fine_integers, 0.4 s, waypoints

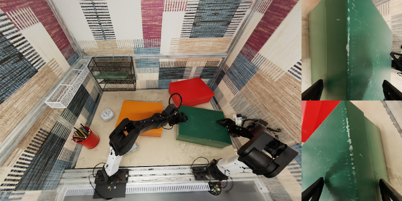R 273 -457 101, 66 35 -67, -31 -68 -66, 91. L 317 -173 110, 21 -79 -58, -15 -61 78, 93. Camera -42 57 796, 63 -1 -78, -3 -100 -1
27324,-45732,10070,-23201,7312,-7651,9098,31749,-17288,11025,22093,-550,3150,9260

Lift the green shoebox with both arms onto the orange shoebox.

28400,-42758,17070,-22829,7346,-7323,9127,30724,-18262,17025,21909,-802,2870,9260
